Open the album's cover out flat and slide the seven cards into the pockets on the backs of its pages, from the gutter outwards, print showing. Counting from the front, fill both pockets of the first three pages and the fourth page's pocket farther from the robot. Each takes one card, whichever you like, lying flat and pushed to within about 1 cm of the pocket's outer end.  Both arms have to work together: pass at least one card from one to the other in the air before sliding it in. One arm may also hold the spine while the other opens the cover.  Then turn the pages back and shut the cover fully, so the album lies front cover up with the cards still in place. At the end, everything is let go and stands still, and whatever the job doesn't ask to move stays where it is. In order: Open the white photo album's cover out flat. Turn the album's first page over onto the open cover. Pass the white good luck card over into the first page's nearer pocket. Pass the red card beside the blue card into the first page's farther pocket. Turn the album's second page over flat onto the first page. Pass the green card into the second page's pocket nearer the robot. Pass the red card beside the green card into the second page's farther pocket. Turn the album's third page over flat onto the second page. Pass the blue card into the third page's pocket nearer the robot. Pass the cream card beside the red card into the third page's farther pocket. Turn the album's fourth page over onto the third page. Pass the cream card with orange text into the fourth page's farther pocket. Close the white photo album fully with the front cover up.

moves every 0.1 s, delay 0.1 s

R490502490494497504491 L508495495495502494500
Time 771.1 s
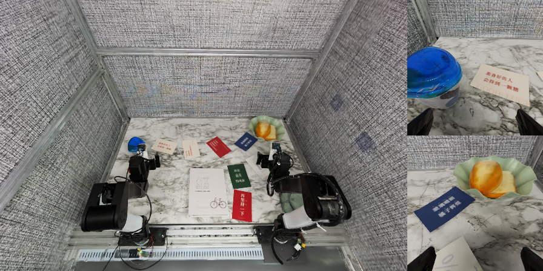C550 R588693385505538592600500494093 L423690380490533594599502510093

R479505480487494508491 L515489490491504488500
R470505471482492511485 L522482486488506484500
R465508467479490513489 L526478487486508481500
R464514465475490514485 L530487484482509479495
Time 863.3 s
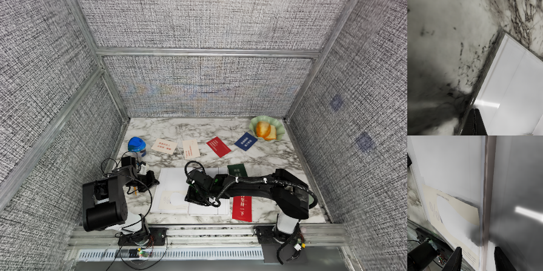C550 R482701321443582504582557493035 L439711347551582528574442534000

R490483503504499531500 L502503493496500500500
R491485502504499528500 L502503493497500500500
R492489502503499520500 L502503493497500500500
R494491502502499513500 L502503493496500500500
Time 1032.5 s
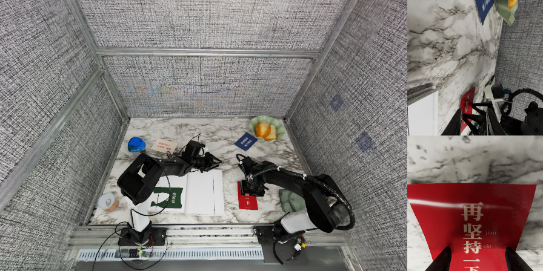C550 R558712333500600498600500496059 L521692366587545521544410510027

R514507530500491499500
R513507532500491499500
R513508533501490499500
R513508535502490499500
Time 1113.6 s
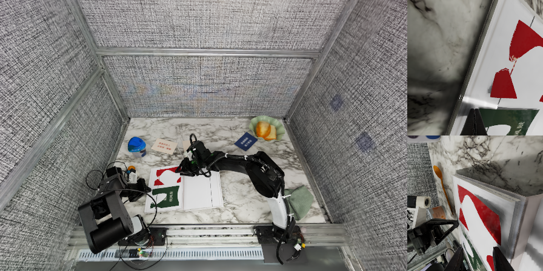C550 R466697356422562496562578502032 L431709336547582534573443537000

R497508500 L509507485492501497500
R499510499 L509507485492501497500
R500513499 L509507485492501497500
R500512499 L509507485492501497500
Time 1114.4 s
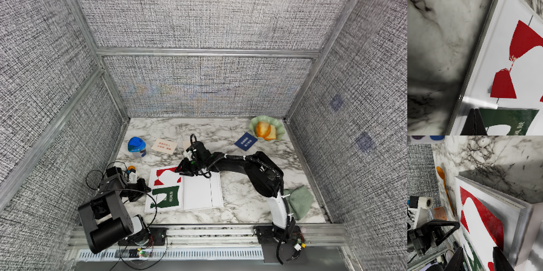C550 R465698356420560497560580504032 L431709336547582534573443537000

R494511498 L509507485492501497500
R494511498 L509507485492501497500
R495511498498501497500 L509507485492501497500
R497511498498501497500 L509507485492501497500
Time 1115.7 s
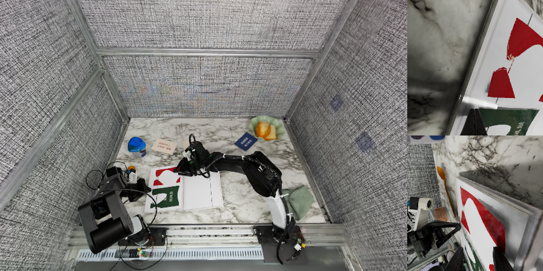C550 R463698356420560496560580503032 L431709336547582534573443537000

R500509498 L509507485492501497500
R500509498 L509507485492501497500
R500509498 L509507485492501497500
R500509498 L509507485492501497500
R500509498 L509507485492501497500
R498505498 L509507485492501497500
R496501498 L509507485492501497500
R495498497 L509507485492501497500
R493494497 L509507485492501497500
R491487497 L509507485492501497500
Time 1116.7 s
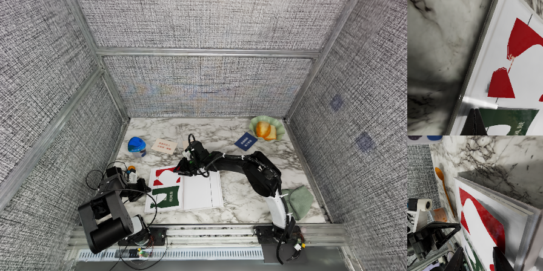C550 R463698356421562496562579501032 L431709336547582534573443537000

R490479497 L509507485492501497500
R502471495502498494500 L509507485492501497500
R514463492503498488500 L509507485492501497500
R533470492503499482492 L509507485492501497500
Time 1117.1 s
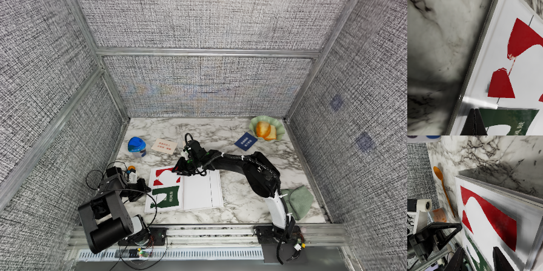C550 R462696355425566495566575501032 L431709336547582534573443537000

R547475491503499480492 L509507485492501497500
R547478491504499483495 L509507485492501497500
R549478492504499484494 L509507485492501497500
R550479493505499485494 L509507485492501497500
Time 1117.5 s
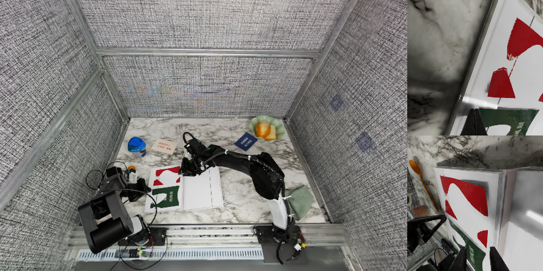C550 R472694351440580494580560501024 L431709336547582534573443537000

R549480493504499486500 L509507485492501497500
R552483493504499485495 L509507485492501497500
R556487492504499483495 L509507485492501497500
R554489492503499483500 L509507485492501497500
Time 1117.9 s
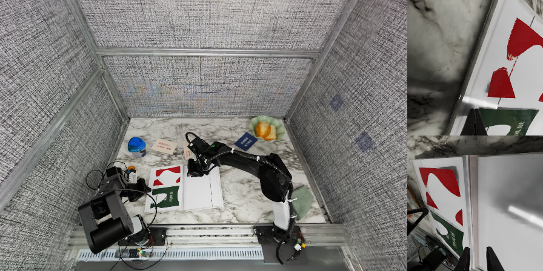C550 R483692349453588495588547503017 L431709336547582534573443537000

R555488491503499483494 L509507485492501497500
R557488491503500482494 L509507485492501497500
R555488492503500483500 L509507485492501497500
R557488491503500483500 L509507485492501497500
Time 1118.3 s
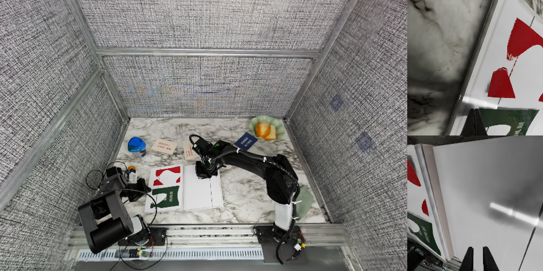C550 R498692345473596496596528504011 L431709336547582534573443537000

R558488491503500482500 L509507485492501497500
R556489490503500483500 L509507485492501497500
R556488490503500482489 L509507485492501497500
R556489490502499482489 L509507485492501497500
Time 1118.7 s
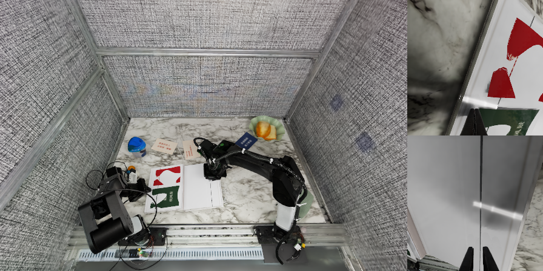C550 R511692343489599498599511505002 L431709336547582534573443537000

R555489491502500483500 L509507485492501497500
R543489494502500488500 L509507485492501497500
R530493496502500493500 L509507485492501497500
R519498498502499497500 L509507485492501497500
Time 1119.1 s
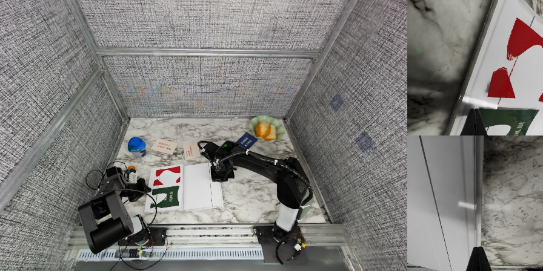C550 R520692341502600499600498505000 L431709336547582534573443537000

R515504498 L509507485492501497500
R512506500 L509507485492501497500
R508502502 L509507485492501497500
R506500504503500502500 L509507485492501497500
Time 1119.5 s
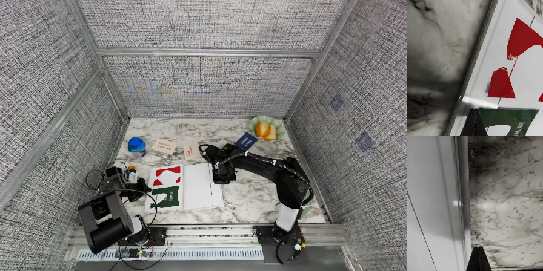C550 R523697340506600498600494506000 L431709336547582534573443537000

R505499504503501502500 L509507485492501497500
R505501503 L509507485492501497500
R506501502 L509507485492501497500
R505501502 L509507485492501497500
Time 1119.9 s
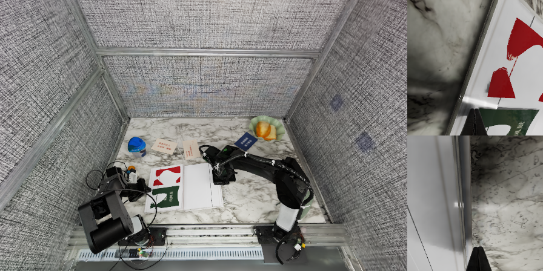C550 R523699340504600499600496506000 L431709336547582534573443537000

R504502501 L509507485492501497500
R503503500 L509507485492501497500
R504502500 L509507485492501497500
R506501500 L509507485492501497500
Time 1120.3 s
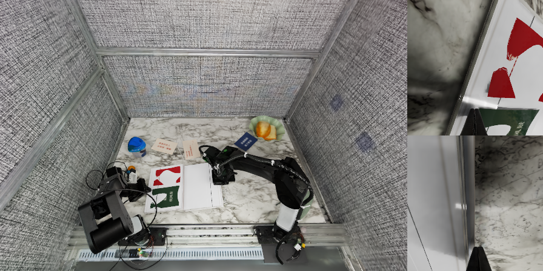C550 R522700341503600500600497506000 L431709336547582534573443537000

R507499500 L509507485492501497500
R507498499 L509507485492501497500
R508498499 L509507485492501497500
R508498499 L509507485492501497500
R507498499 L509507485492501497500
R506498498 L509507485492501497500
R506498498 L509507485492501497500
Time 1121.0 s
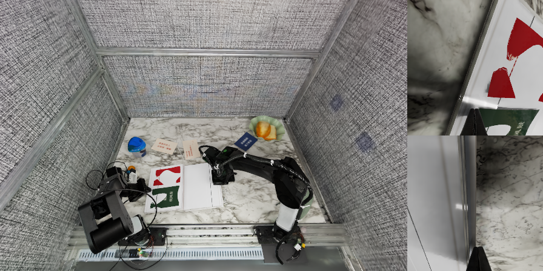C550 R522700341503600500600497506000 L431709336547582534573443537000

R505498498 L509507485492501497500
R501496500 L509507485492501497500
R499495502 L509507485492501497500
R498495502 L509507485492501497500
